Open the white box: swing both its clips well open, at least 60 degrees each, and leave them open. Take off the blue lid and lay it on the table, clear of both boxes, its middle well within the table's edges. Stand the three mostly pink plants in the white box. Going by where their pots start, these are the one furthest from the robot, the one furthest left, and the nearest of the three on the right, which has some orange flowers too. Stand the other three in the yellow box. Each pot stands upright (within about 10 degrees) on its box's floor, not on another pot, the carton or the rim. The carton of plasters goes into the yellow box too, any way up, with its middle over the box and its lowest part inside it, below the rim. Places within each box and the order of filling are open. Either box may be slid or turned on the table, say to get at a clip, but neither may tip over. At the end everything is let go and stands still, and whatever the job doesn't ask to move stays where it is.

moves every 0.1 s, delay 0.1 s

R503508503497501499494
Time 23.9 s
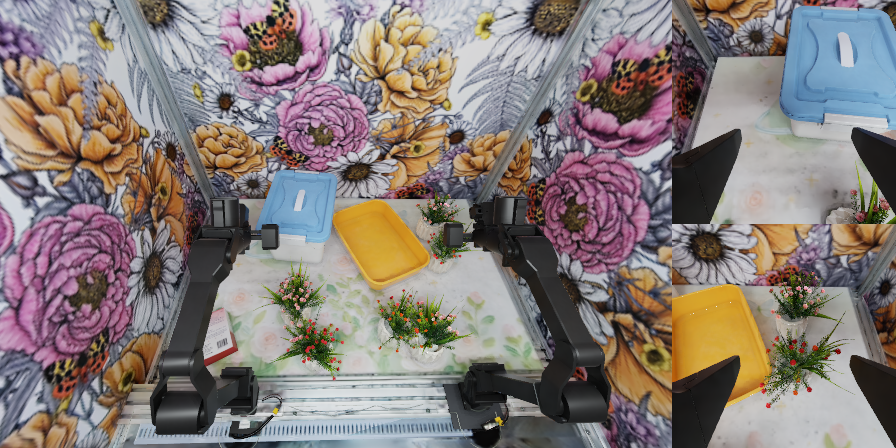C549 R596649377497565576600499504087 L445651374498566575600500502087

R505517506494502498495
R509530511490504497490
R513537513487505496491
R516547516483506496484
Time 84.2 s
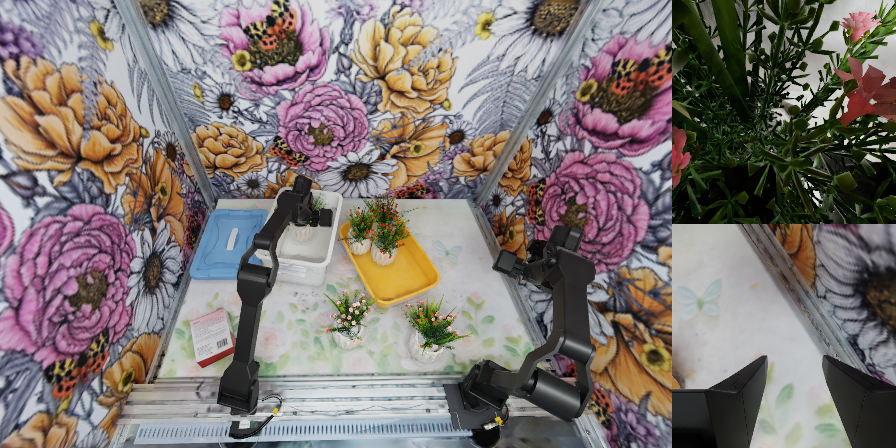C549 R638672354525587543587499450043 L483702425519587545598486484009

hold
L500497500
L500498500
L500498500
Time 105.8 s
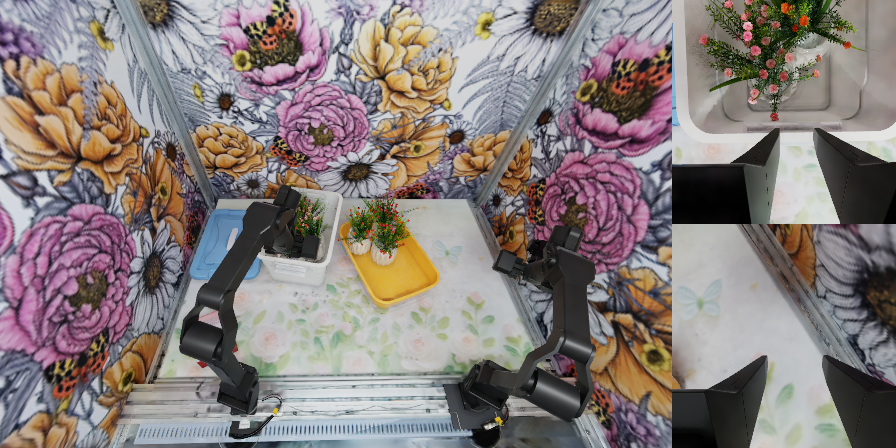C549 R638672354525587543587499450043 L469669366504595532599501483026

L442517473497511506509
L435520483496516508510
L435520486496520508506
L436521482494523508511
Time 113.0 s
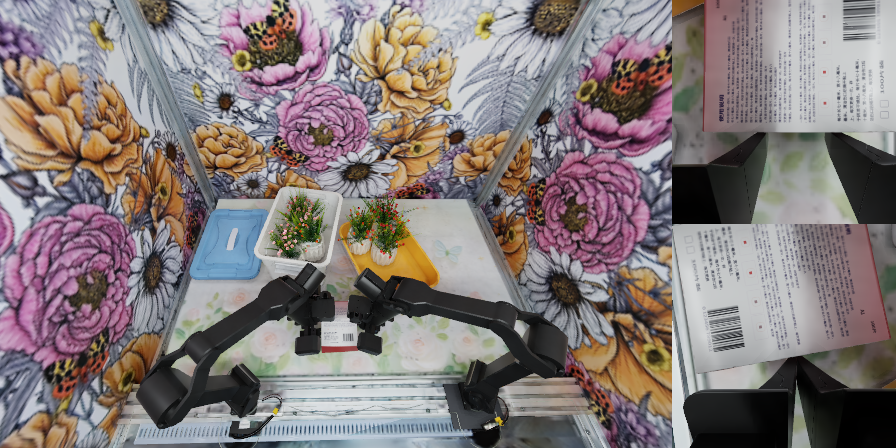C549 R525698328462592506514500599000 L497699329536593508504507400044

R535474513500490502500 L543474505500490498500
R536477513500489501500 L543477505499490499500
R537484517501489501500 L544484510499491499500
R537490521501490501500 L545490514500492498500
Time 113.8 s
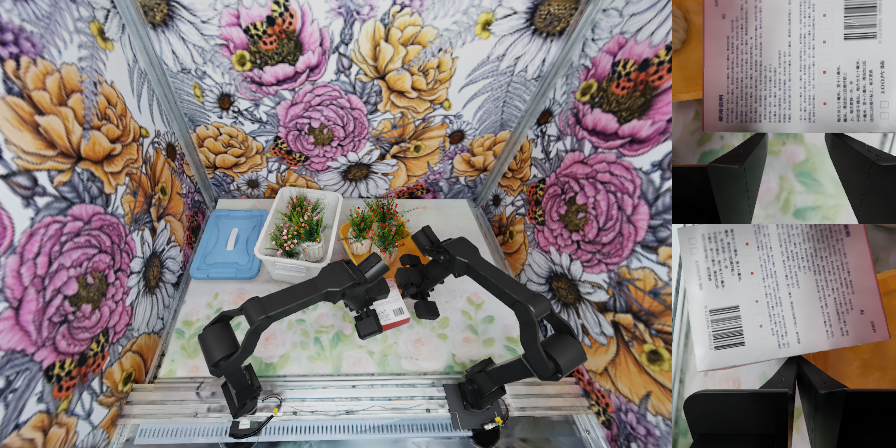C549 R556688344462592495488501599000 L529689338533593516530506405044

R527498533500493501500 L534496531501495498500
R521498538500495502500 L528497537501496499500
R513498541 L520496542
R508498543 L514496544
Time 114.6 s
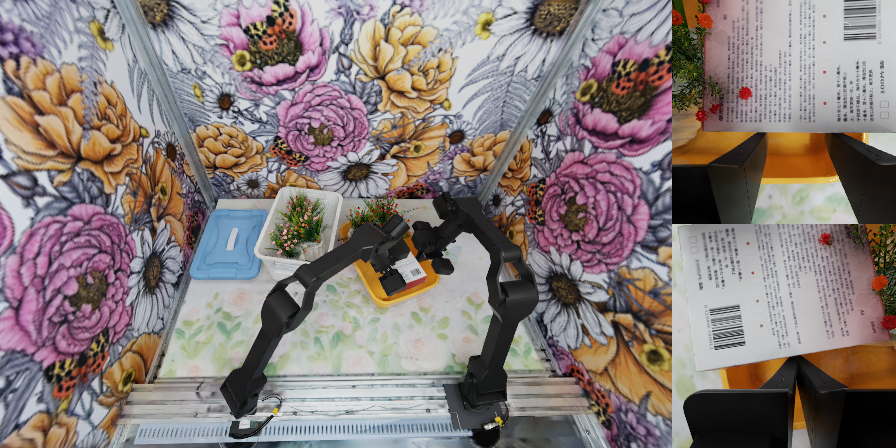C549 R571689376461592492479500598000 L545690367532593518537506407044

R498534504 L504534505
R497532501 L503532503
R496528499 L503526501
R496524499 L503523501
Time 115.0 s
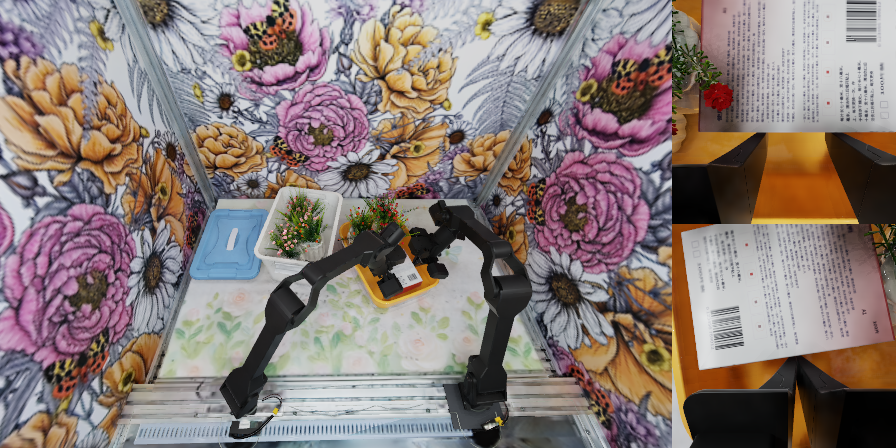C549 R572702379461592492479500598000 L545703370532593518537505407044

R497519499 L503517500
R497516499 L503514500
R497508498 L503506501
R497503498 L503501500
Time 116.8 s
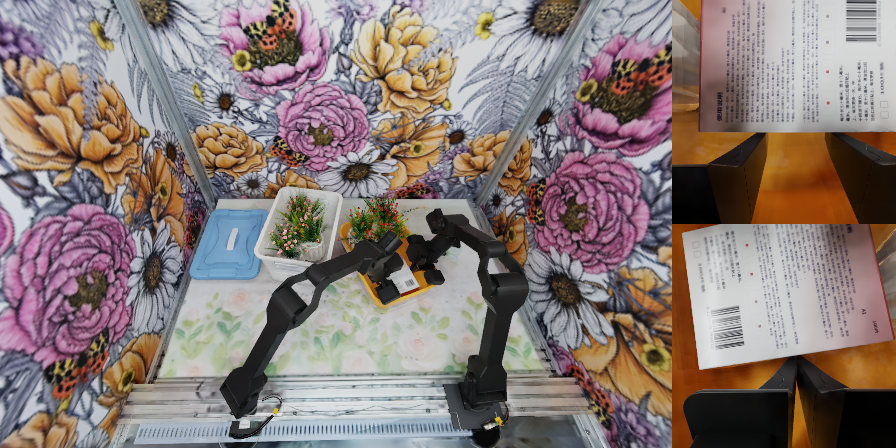C549 R572709379460591491479500598000 L545710370533593518537505407044

R506497503 L494497497
R504489501 L495488498
R502480500 L497478499
R498463499 L502461501
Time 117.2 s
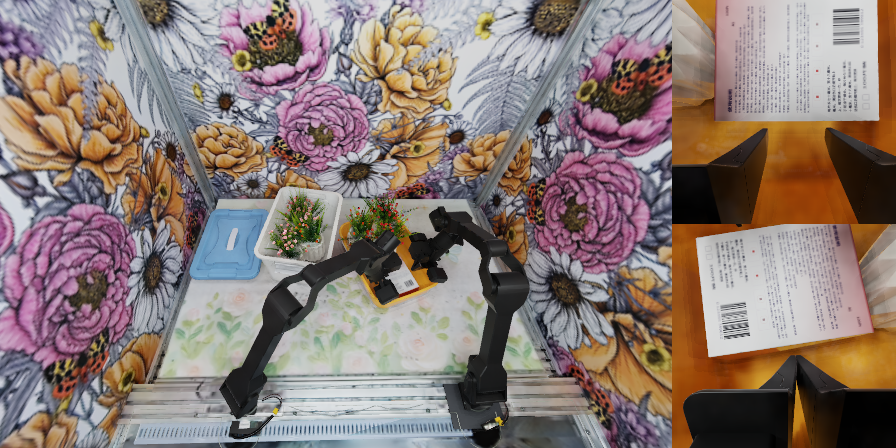C549 R573706379459591490479501598000 L544707369534592519537505407044

R495452497 L505449502
R506453494501510497500 L489451491500502501500
R519461492500520495500 L470462478498505504500
R532477492499528494500 L454478468496506506500
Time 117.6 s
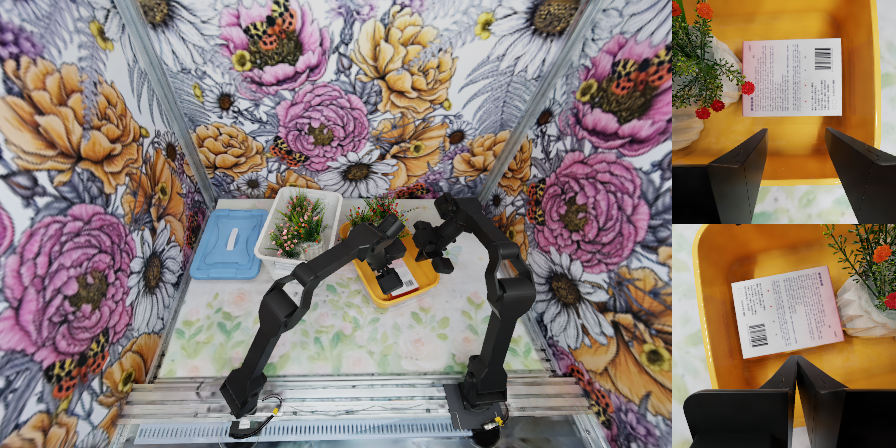C549 R574689377461592494486501599000 L541689367533593518535505406044

R537488490498531493500 L447486464496507507500
R538493489498532494514 L444493462496507507500
R537493489499532494506 L444492461496507507500
R536493489500532496506 L441492469497500505500
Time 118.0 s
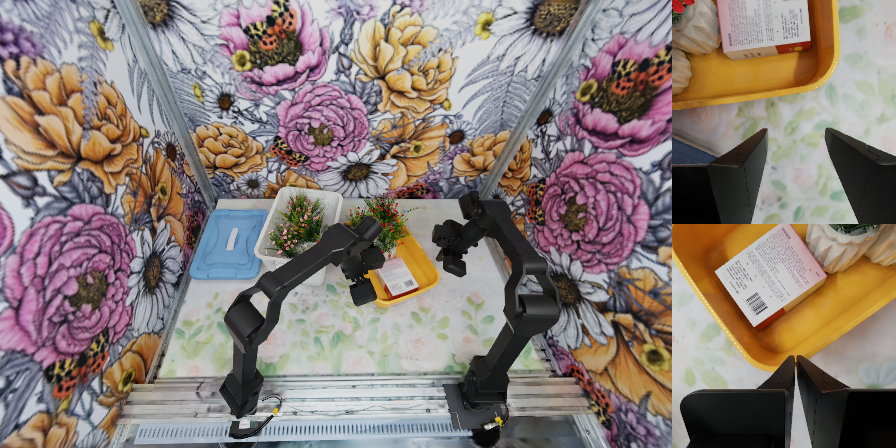C549 R588683374470595507529502596006 L521682352526596510526503403044

R536493490501533497500 L438493476498493503500
R535493490502533499509 L435495488500482499500
R535493490503533500500 L434496495502475496500
R534493490504532501509 L439498501504470494500
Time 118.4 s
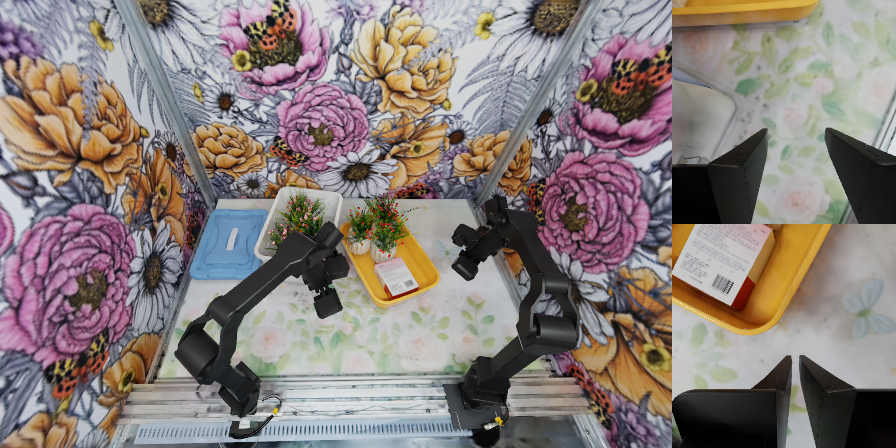C549 R602680370480596520568499573007 L495679344523597511539502408044

R534493490504532502507 L445500502504468494500
R532494490505532502510 L449500500505468494500
R532494489506532502506 L449500497505468495500
R531494488506532502511 L452500492506468495500
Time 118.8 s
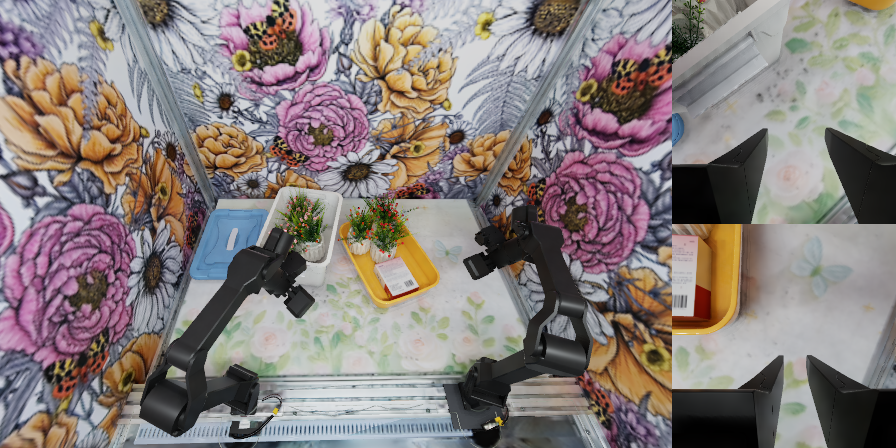C549 R615678366491594533593497536020 L473679344522593528575502434044

R531493487506532502506 L454500489506467496500
R530494486506533501510 L457501485506468496500
R530494485506532501506 L461500483506469497500
R529493484507531500510 L470499485506475498500
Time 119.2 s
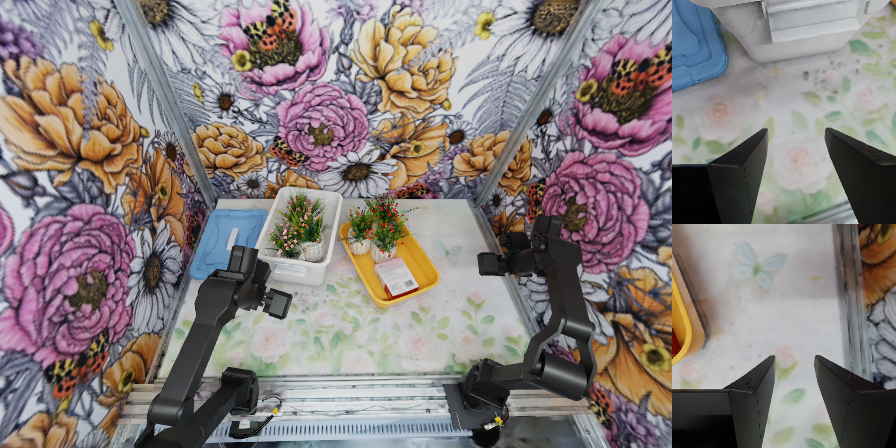C549 R627675361506591541600497491033 L455679338510589544597501474044

R527494483507530501506 L479500487504482498500
R520496485505524500507 L489501493502491499500
R515497488503519500500 L496500498501497500500
R507498494501509500500
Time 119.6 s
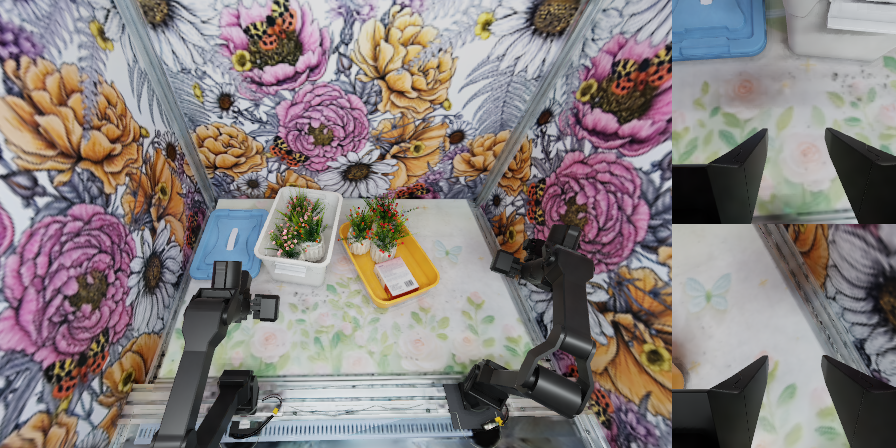C549 R637673355522588543589500455043 L448679334502587549600500495044

R502499498
hold
hold
hold
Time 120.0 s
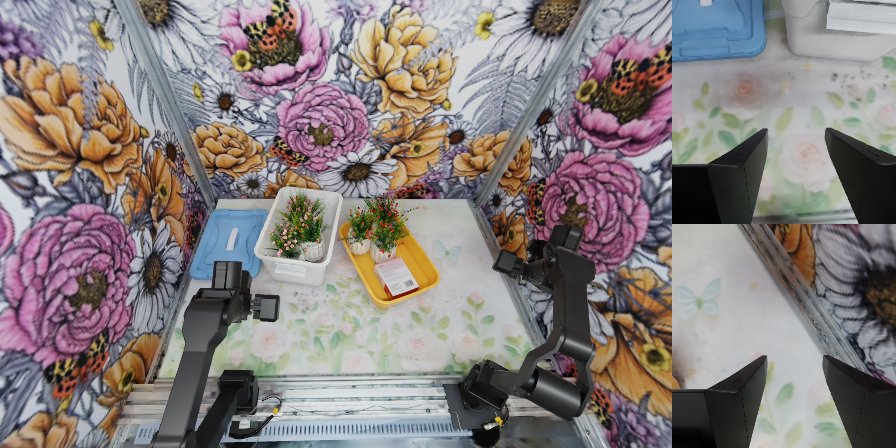C549 R638673354525587542586499450044 L448679334502587550600501495044

hold
hold
hold
hold
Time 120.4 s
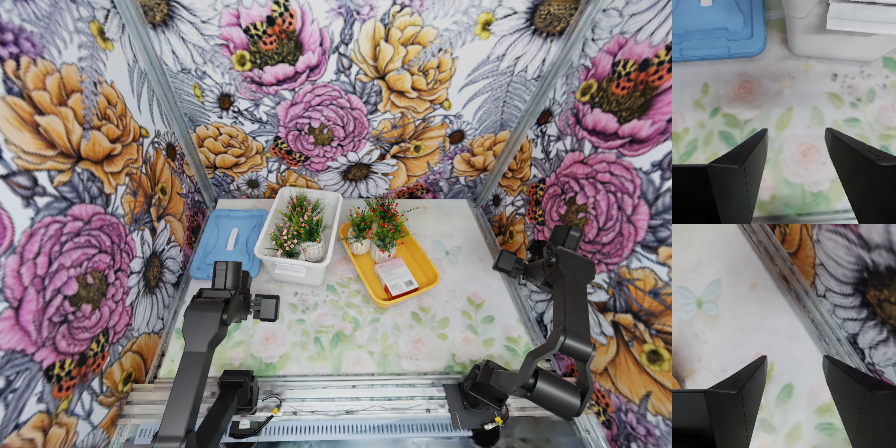C549 R638673354525587542586499450044 L448679334502587550600501495044

hold
hold
hold
hold
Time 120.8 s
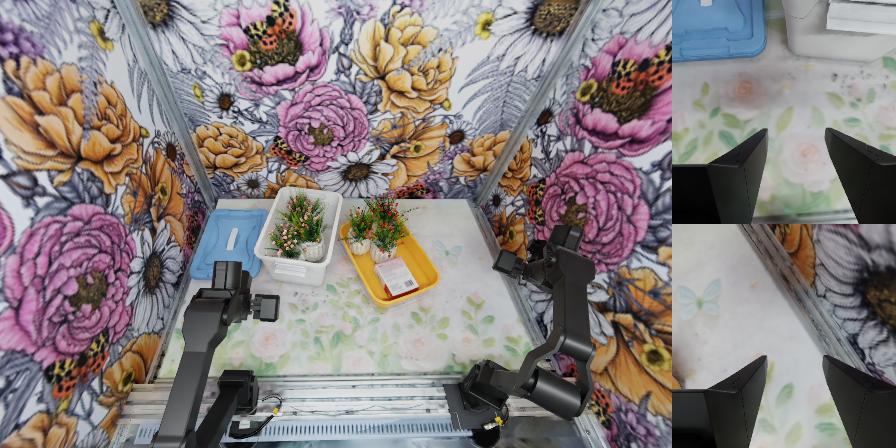C549 R638673354525587542586499450044 L448679334502587550600501495044

hold
hold
hold
hold
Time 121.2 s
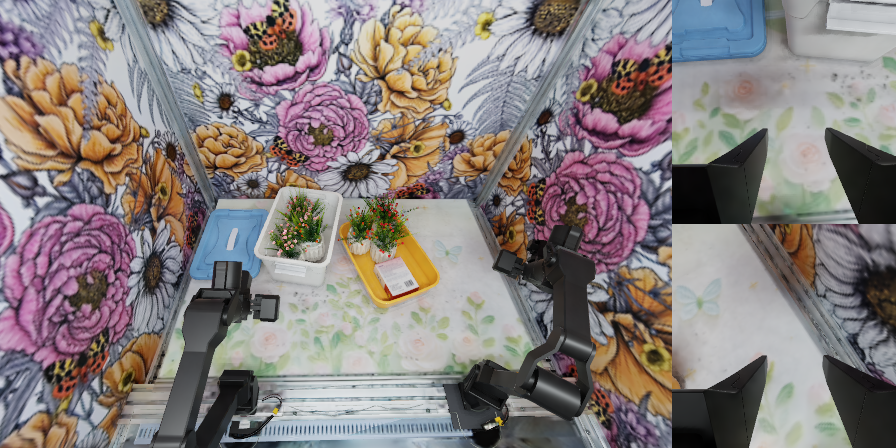C549 R638673354525587542586499450044 L448679334502587550600501495044

done
